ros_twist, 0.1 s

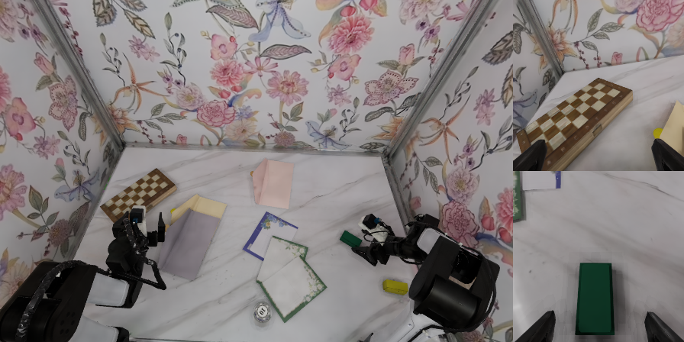R 343 -369 34, 42 61 -67, 83 -56 0, 79. L 356 324 110, 98 16 -15, 13 -97 -21, 94. Camera -41 -37 861, 62 2 -78, 5 -100 1

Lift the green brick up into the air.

right_twist: {linear: {x: 0.006, y: 0.008, z: -0.023}, angular: {x: 0.00, y: 0.00, z: 0.00}}
right_gripper: {position: 0.078}
left_twist: {linear: {x: 0.000, y: 0.000, z: 0.000}, angular: {x: 0.00, y: 0.00, z: 0.00}}
left_gripper: {position: 0.094}
